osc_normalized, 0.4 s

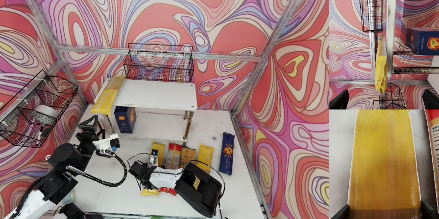R 271 -10 14, 64 -7 -77, -11 -99 1, 76. L 300 216 352, 100 -8 1, 1 0 -100, 93. Camera -61 -64 861, 68 2 -74, 5 -100 2

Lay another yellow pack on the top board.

[-0.002, 0.006, 0.172, 0.026, -0.046, 0.028, 0.24, -0.048, -0.068, -0.075, -0.002, -0.003, -0.174, -1.00]
